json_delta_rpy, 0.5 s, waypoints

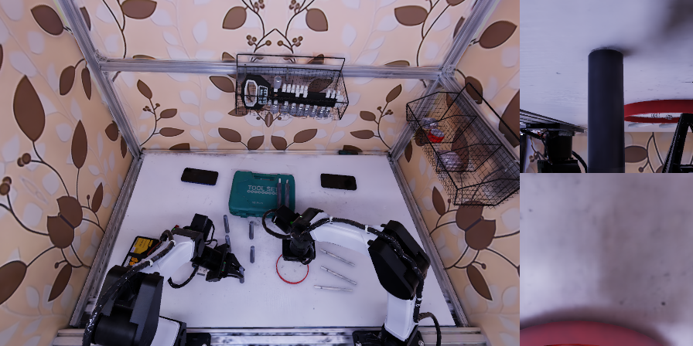R 250 -58 17, -1 -1 -100, -6 -100 1, 3. L 184 127 75, -13 -75 -65, 99 -17 -1, 13. Camera -107 92 909, 63 -3 -77, -2 -100 3

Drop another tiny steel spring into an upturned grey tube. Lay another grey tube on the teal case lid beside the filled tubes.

{"right": {"position": {"x": 1.4, "y": 1.8, "z": 20.2}, "rotation": {"roll": 0.3, "pitch": 0.0, "yaw": 0.0}, "grip": 0.00}, "left": {"position": {"x": 3.1, "y": 1.1, "z": 23.3}, "rotation": {"roll": 0.5, "pitch": -3.0, "yaw": -0.9}, "grip": 0.00}}
